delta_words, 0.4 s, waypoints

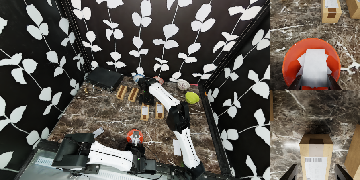R 102 724 456, -1 100 2, 100 1 -10, 58. L 25 728 192, 6 66 75, 100 0 -8, 42. Camera 797, 2 77 64, 100 -3 0

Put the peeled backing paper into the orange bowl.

R left 18 up 1 near 25 tipaway 0 open 28 L left 6 up 4 away 1 tipleft 1 open 8
